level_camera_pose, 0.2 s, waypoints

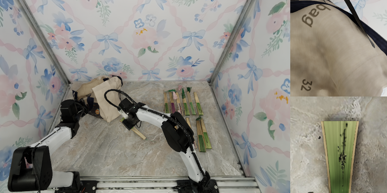R -96 852 467, -24 95 22, 67 0 74, 50. L -374 710 544, -11 33 94, -47 -85 24, 7. Camera 889, 0 78 63, 100 0 0
R476713367476595522567500574050 L406678386489533594453415524007

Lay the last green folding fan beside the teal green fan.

R477718367476595522567500574050 L406677386489533594453415525000
